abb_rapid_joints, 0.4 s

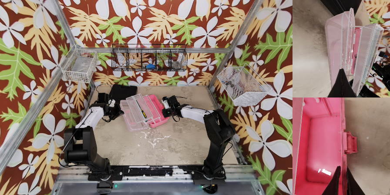R joints 27 109 68 -16 -3 7, 405 -84 58, 45 30 -84, 38 -92 -12, 10. L joints 2 90 61 -36 34 -32, 354 228 137, 35 -55 -76, 31 -69 65, 1. Camera -108 67 878, 63 -1 -78, -1 -100 0
T_ROB_R: MoveAbsJ [27.4,109.2,67.7,-15.7,-3.1,7.5], vmax, fine, tool0;
T_ROB_R: g_MoveTo 9.8;
T_ROB_L: MoveAbsJ [2.2,89.9,60.8,-35.9,34.2,-32.5], vmax, fine, tool0;
T_ROB_L: g_MoveTo 1.4;

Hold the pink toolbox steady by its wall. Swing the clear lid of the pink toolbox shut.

T_ROB_R: MoveAbsJ [27.4,109.3,67.2,-16.1,-4.2,7.3], vmax, fine, tool0;
T_ROB_R: g_MoveTo 3.0;
T_ROB_L: MoveAbsJ [-8.5,90.8,75.7,-46.1,24.9,-41.8], vmax, fine, tool0;
T_ROB_L: g_MoveTo 1.8;
